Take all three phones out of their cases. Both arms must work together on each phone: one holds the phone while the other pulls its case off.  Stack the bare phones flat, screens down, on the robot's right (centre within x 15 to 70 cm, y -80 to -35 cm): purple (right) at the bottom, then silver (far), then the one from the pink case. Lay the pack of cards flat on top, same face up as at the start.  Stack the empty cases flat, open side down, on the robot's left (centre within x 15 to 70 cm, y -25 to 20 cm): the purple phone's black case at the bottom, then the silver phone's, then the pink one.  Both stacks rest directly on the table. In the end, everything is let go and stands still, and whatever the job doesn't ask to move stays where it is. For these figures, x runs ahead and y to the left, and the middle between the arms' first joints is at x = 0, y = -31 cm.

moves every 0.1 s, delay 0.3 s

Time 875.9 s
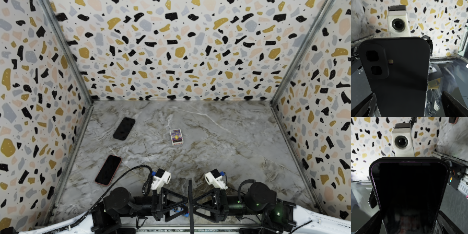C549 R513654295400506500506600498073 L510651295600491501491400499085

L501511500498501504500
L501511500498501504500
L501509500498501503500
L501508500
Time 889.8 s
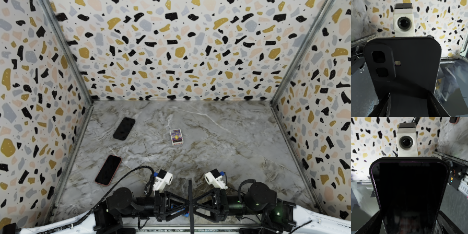C549 R513654295400505500505600498073 L511653295600493500493400500046

R502501500 L498505501
R502501500 L499505500
R502501500 L499505499
R501502500 L500504500
R501503501 L500503500
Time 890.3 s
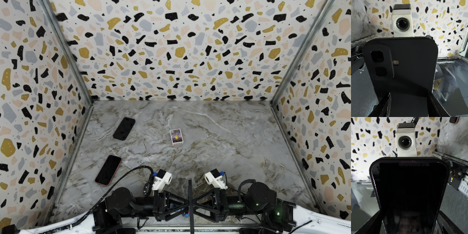C549 R513654295400505500505600499073 L511653295600493501493400500046

R500504501 L500503500
R500504501 L500502500
R500504499 L500502500
R500504499 L500502500
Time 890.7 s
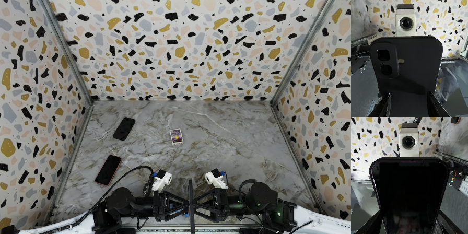C549 R514653295400504500504600499073 L511653295600494500494400500046

R500503500
R500503500
R500502499
hold
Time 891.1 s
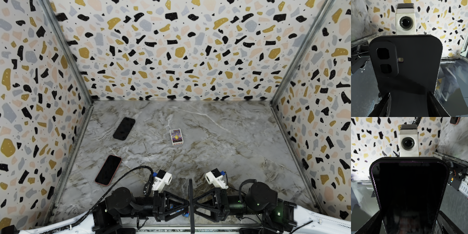C549 R514653296400505500505600499073 L511653295600494500494400500046

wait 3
L500502502
L500502504
L500502506
L501502507
L501502506
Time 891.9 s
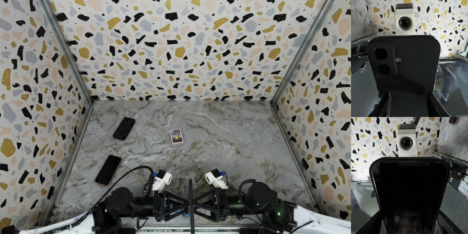C549 R514654296400505500505600498073 L511653295600494501494400500046

L501499505
L501497504501502498500
L501496504501502498500
L501496505501502498500
